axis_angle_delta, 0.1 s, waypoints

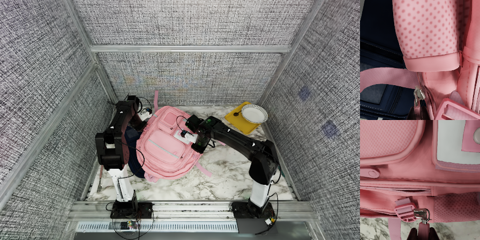R 275 -37 141, 7 9 -99, 85 -53 2, 11. L 413 299 138, 15 -9 -98, -57 -82 -1, 4. Camera -127 65 886, 64 0 -77, 0 -100 0

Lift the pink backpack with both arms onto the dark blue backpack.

right position: 0.4 3.8 2.5; rotation: 0.50 -0.84 -0.23 4.6; gripper: 0.0
left position: 1.4 3.0 1.7; rotation: 0.49 -0.87 0.09 3.7; gripper: 0.0
